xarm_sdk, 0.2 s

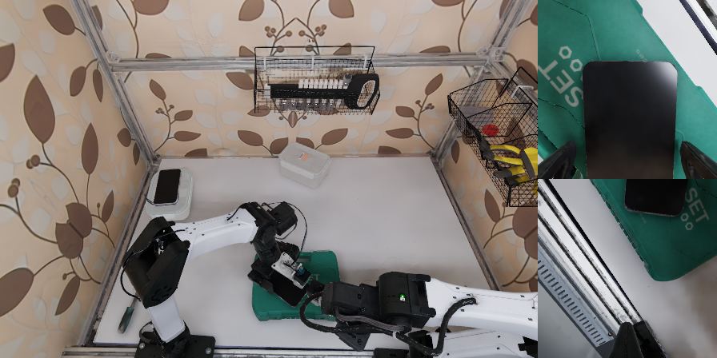R 42 -107 149, 13 22 -97, 86 -50 0, 0. L 177 40 77, -20 -28 -94, -81 58 0, 90. Camera -176 18 893, 66 7 -75, 7 -100 -4
right.set_servo_cartesian([41.8, -107.4, 149.1, 179.8, -14.6, 59.7])
right.set_gripper_position(0)
left.set_servo_cartesian([177.5, 39.7, 77.4, -180.0, -20.1, -125.6])
left.set_gripper_position(839)

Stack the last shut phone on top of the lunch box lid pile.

right.set_servo_cartesian([41.7, -107.3, 149.2, 179.8, -14.7, 59.7])
left.set_servo_cartesian([176.9, 42.6, 69.4, -180.3, -19.0, -125.0])
left.set_gripper_position(848)
